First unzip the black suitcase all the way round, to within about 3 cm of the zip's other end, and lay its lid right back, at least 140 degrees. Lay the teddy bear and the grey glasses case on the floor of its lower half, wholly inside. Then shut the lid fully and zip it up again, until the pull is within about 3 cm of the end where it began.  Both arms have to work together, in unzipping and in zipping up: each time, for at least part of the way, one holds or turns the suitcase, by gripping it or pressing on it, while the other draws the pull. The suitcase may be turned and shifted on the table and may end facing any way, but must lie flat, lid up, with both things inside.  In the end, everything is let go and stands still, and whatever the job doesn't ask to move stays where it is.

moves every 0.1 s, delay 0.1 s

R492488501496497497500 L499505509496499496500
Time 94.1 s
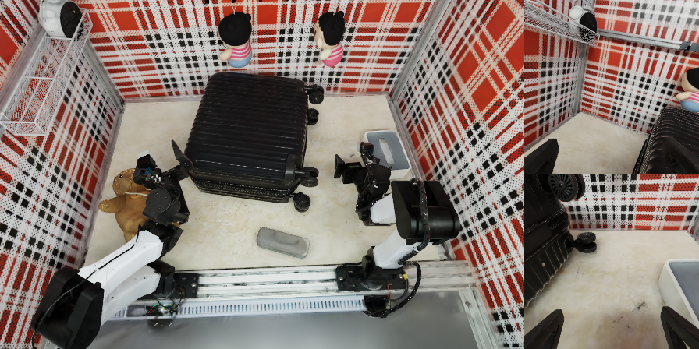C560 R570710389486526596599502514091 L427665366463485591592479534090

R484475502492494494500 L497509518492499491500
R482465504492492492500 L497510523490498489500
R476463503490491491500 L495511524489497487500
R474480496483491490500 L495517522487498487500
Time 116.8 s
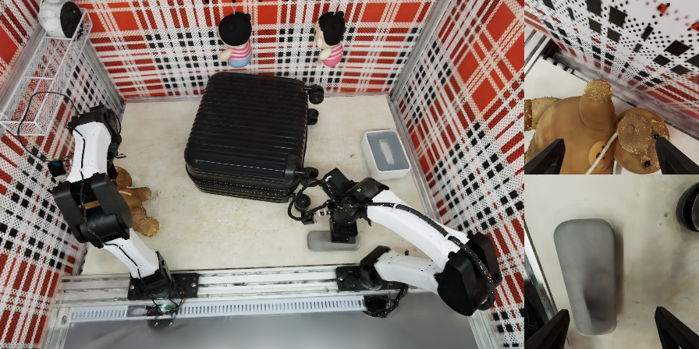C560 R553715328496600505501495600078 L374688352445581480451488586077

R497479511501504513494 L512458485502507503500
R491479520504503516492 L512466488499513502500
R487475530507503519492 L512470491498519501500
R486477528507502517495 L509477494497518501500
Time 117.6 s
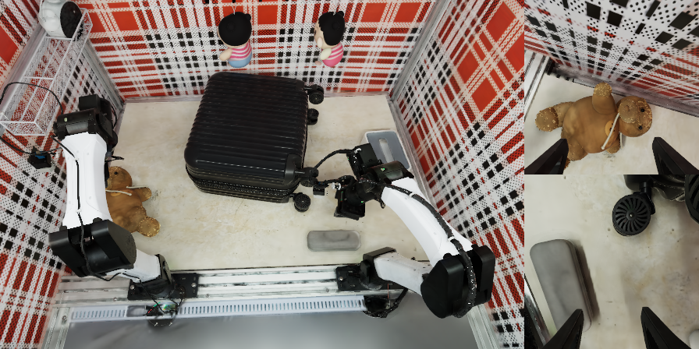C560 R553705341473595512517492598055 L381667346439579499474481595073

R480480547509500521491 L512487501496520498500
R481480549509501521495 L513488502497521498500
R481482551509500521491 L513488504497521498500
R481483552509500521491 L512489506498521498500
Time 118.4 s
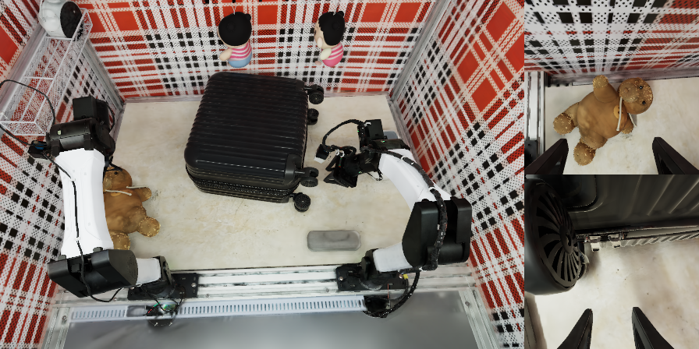C560 R547704366447582520527494596036 L387662344443581513506488599073

R485490550507500521495 L512489513501520498500
R487490539506499517500 L509490512502516498500
R487490539507500517491 L509490514502516499500
R487490542507500519491 L510490515502518499500
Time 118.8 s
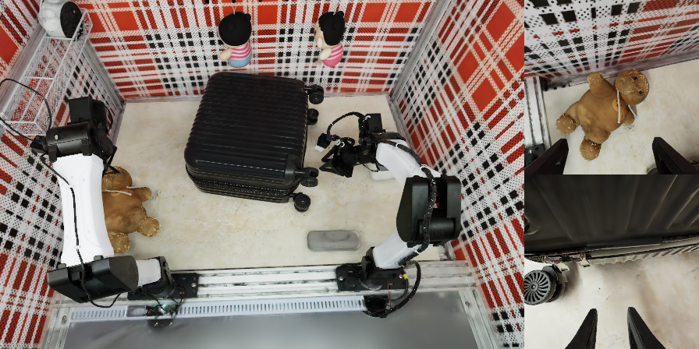C560 R545706377437574522528496596028 L389660344447582520521490597073

R488494549506500521495 L511489516503520499500
R490499552505500523489 L512488517503521499500
R490499551506500523489 L512487518503522500500
R490497548507499523494 L512488518503522500500
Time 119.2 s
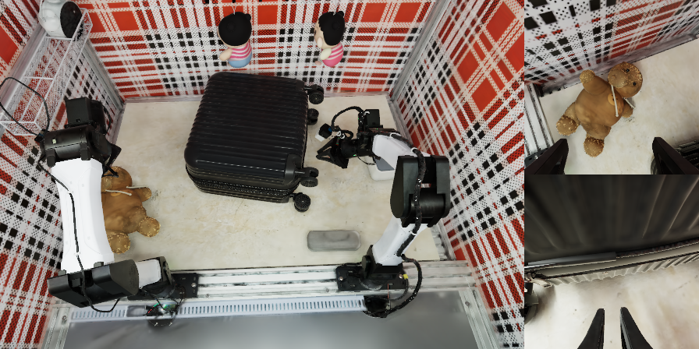C560 R543710390427563524531499595014 L392659346451583527536491593073

R492496548508499523489 L512488519503522500500
R494496549508498524489 L513488519503523500500
R496496545508498523500 L512487519503522500500
R496492531507498518500 L513487520504525501500
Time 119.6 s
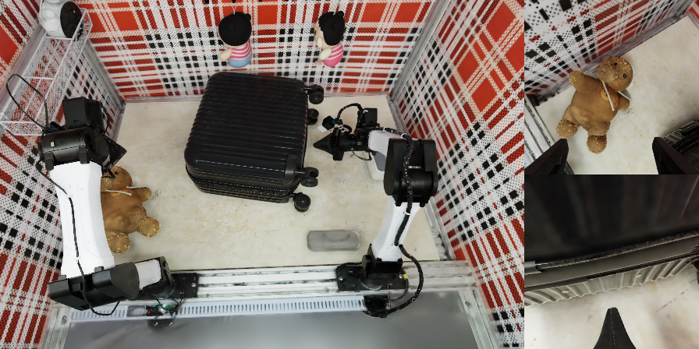C560 R542715404417549527532502595000 L395658348457584533553493585073

R494487516506497512500 L515487521504527501500
R494482508505497508500 L516487521504530501500
R494483506504497507500 L516488521504530501500
R495486505503498506500 L515489520504531502500
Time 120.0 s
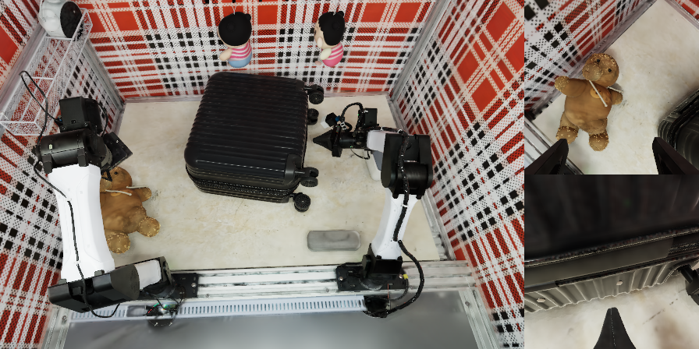C560 R542716409413540528532502595000 L400658350466585541572495570073

R495488504502498505500 L516489519504531502500
R496491503502498504500 L516490517505532502500
R497495502 L517491515505532502500
L517492513505532503500
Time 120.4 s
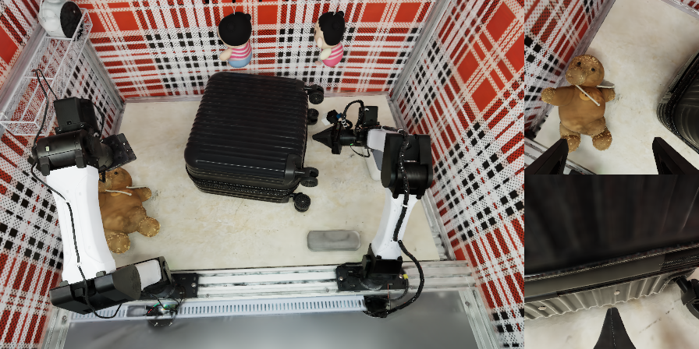C560 R541713410411536528531501595000 L404657352478585547588497548073

R500502500 L517495512505530502500
R500503500 L514496511504524502500
R500502500 L512497510504521501500
L511497509504519501500
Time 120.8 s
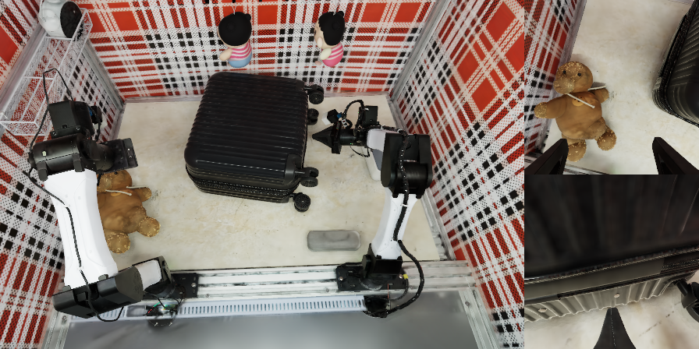C560 R541712410410535528530501595000 L408657352488585551597499525073

L511498507504518500500
L511498506504517500500
L509497506504513499500
L507497507504509499500
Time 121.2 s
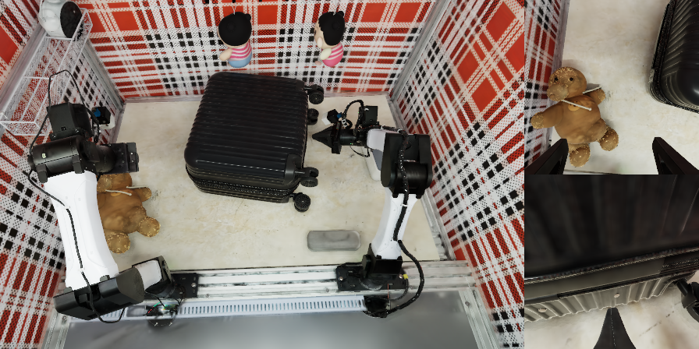C560 R541712410410535528530501595000 L410658351494585552599501511073

L505497508504506499500
L503497508503504498500
L503496508504504498500
L503495509504503498500
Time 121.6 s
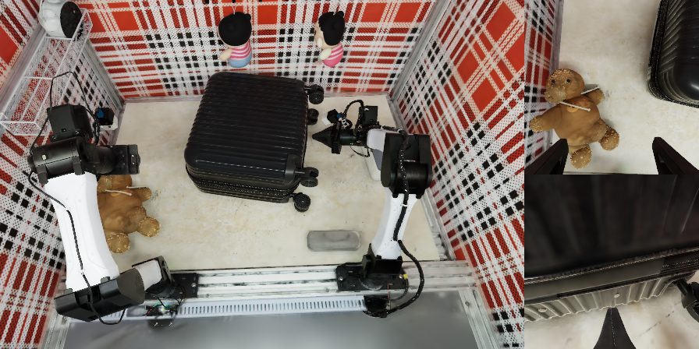C560 R541712410410535528530501595000 L411658351496585553600501507073

L502496508503503498500
L501496507503502499500
L499497506
L499497505
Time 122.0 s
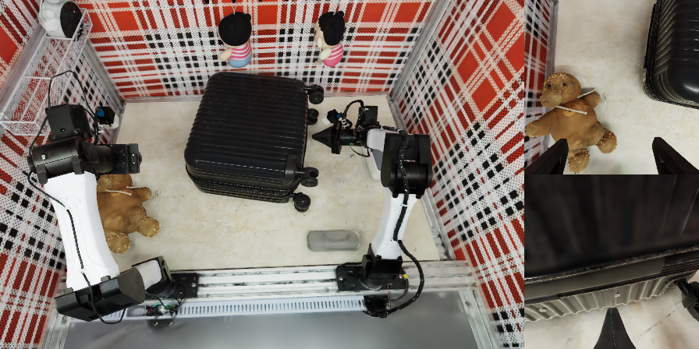C560 R541713410410535528530502595000 L412658352499584554600499504073

L499498503
L499498501
hold
hold
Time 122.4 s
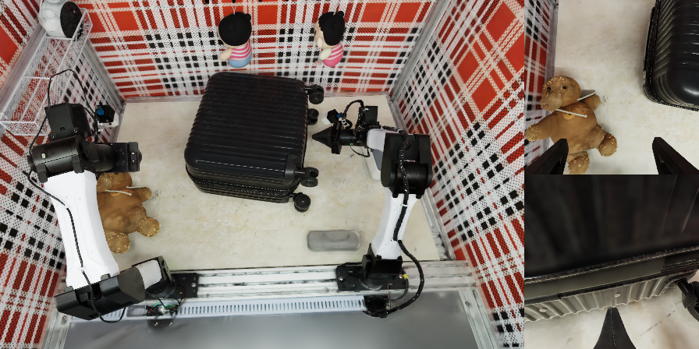C560 R541713410410535528530502595000 L412657353499583555600499503073

hold
hold
hold
hold
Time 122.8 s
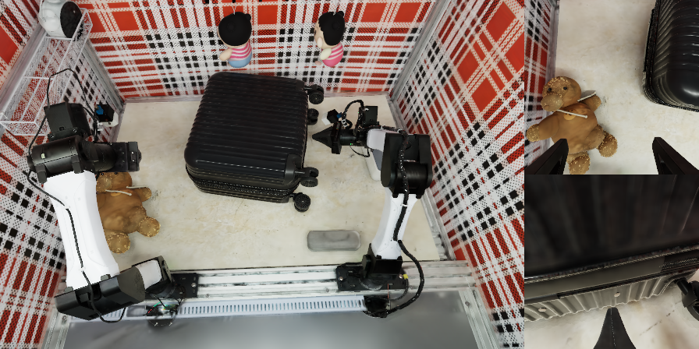C560 R541713410411535528530502595000 L412657353499583556600499503073

hold
R494500502
R488500504
R486500506
R483500506
R484500505
R486498504500499501500
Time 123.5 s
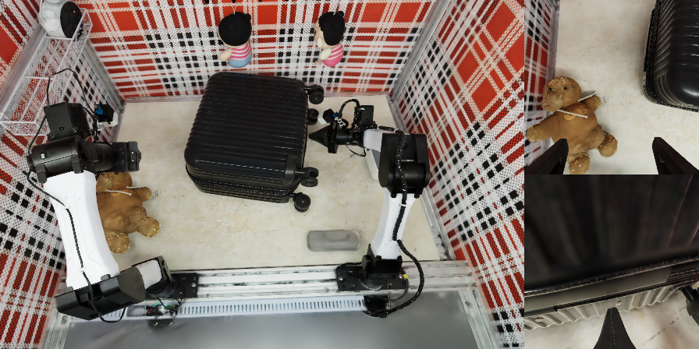C560 R538713411411536527530502595000 L412657353499583556600499503073

R486497501501498502500
R485497499501497502500
R484496498501496502500
R483496496501496503500
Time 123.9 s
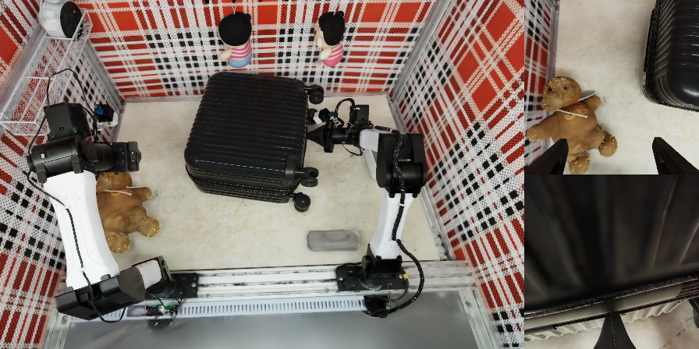C560 R535712411410535526529502596000 L412657353499583556600499503073

R480495495501495503500
R476494493501493504500
R472493491502492504500
R467492490502491505500
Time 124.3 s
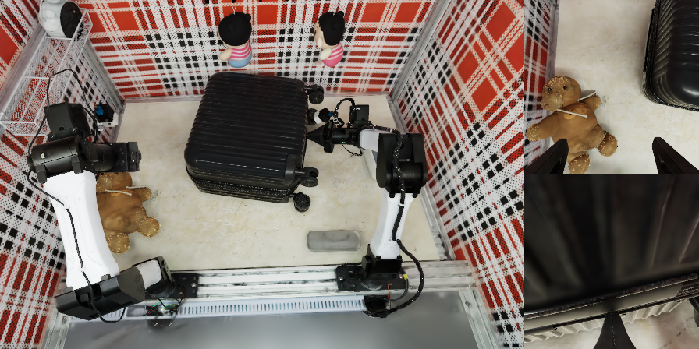C560 R535713411410535526529503596000 L412657353499583555600499503073

R463491488502489505500
R459489486503488506500
R455488484504487507500
R451487482504485507500
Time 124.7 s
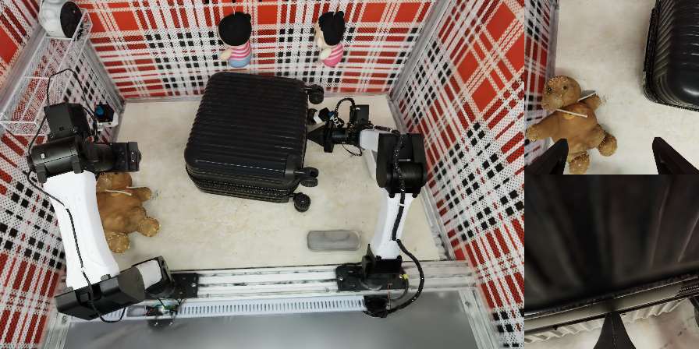C560 R535713411410535527530504595000 L412657353499583555600499503073

R447487481504484507500
R444486479504484508500
R441486478504484508500
R439486478503484508500
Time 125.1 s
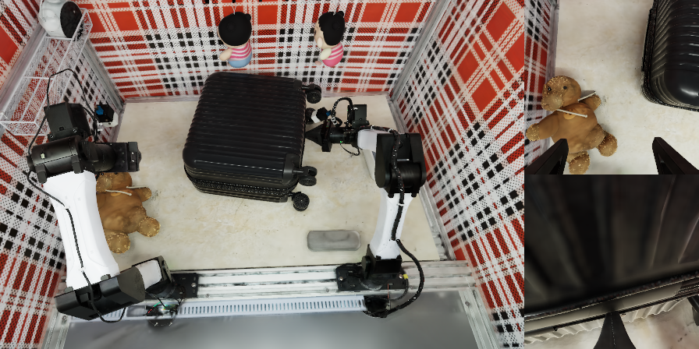C560 R532712412411536527530502595000 L412657353499583555600499503073

R439487477503483508500
R441487475503483508500
R444488475502483508500
R445488474502484508500
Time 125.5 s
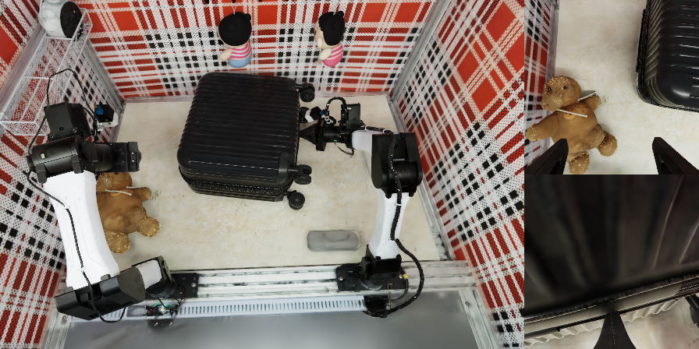C560 R528712413411536528530501595000 L412657353499583555600499503073

R445488474502483508500
R444488474502483508500
R446488473502483508500
R448488473502483508500
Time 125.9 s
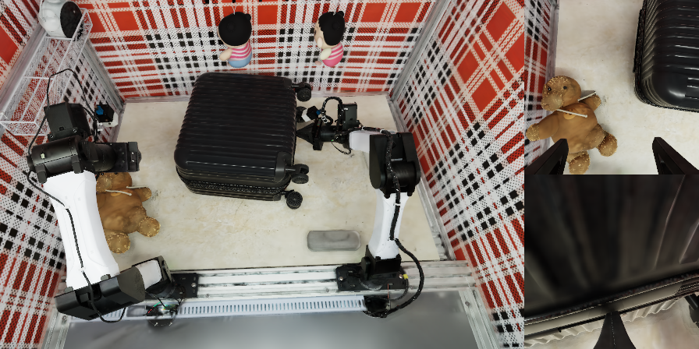C560 R525712413411535528530501595000 L412657353499583555600499503073

R451488472502483508500
R452489472502483508500
R453489472502483508500
R453489472502483508500
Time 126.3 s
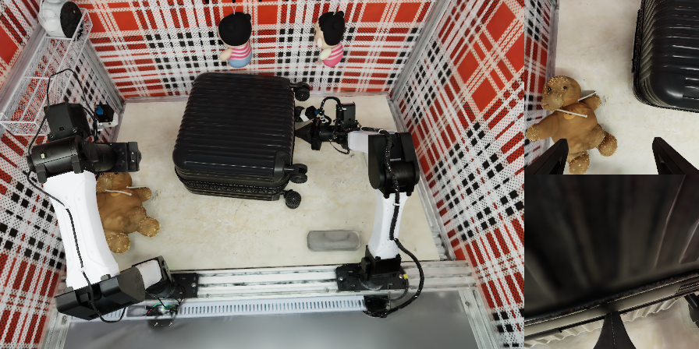C560 R524712413411535528530501595000 L412657353499583555600499503073

R454489472502483507500
R454489472502483507500
R454489471502483507500
R467492478501487506500 L509498512498503500484
R481495485501492504500 L518496524497506500484
R493497491500496502500 L525495533496508499492
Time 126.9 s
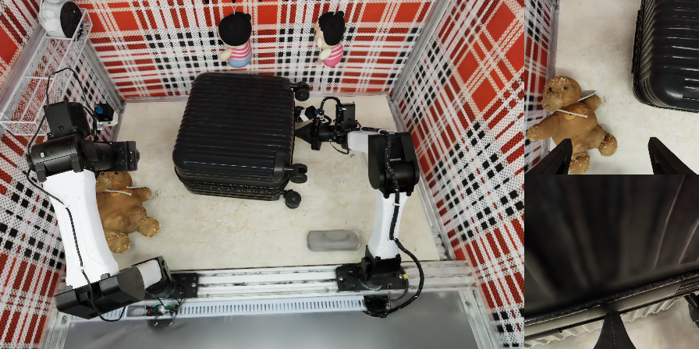C560 R524712413411535528530501595000 L412656355499583555600500502062

R495498492500496502500 L521499525496506499500
R506496486500497503514 L522500521496505499486
R518495480500498504510 L527501521496505499486
R529493475501499505507 L534500527495507499493
